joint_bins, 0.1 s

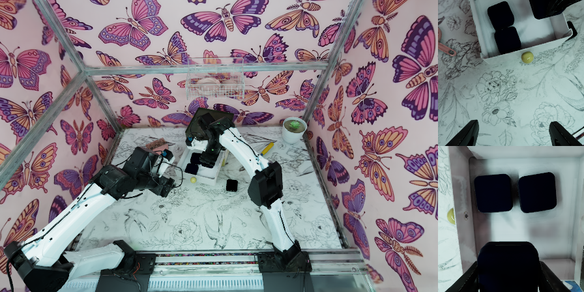R joints 35 127 132 -81 -9 -36, 376 -8 178, 9 28 -96, 95 -31 0, 58. L joints -34 68 71 -62 -2 0, 242 147 234, 45 -28 -85, -54 -84 -1, 70. Camera -126 -66 895, 63 1 -78, -1 -100 -2

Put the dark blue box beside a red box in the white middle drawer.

128 128 123 133 128 128 141 128 129 129 127 127 127 189
